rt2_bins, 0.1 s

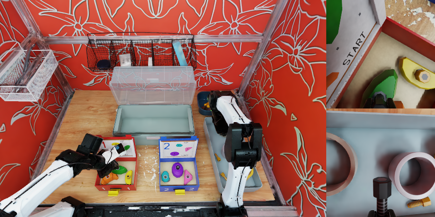R 352 -354 109, -11 -35 -93, -99 -4 13, 9. L 197 167 86, 24 -45 -86, -86 -51 2, 15. Camera -132 -56 877, 64 1 -76, 0 -100 -1

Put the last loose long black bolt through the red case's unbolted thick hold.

0 128 128 128 128 128 128 255 128 128 128 128 128 128 255
